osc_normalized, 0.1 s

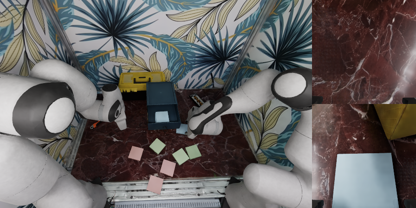R 404 -160 36, 5 36 -93, 98 -17 -2, 78. L 409 271 125, 0 0 -100, -92 -38 0, 78. Camera -67 64 872, 63 -2 -78, -1 -100 1

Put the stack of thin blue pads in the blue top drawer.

[0.000, 0.000, 0.000, 0.000, 0.000, 0.000, -0.99, 0.000, 0.000, 0.000, 0.000, 0.000, 0.000, -1.00]
